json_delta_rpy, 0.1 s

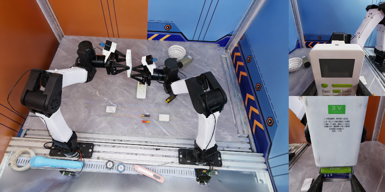R 352 33 182, 5 100 0, 100 -5 -3, 43. L 354 61 247, 0 -100 0, -100 0 3, 54. Camera -162 -40 842, 50 2 -86, 6 -100 1

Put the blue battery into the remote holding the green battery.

{"right": {"position": {"x": 2.8, "y": -0.7, "z": -0.2}, "grip": 0.43}, "left": {"grip": 0.14}}
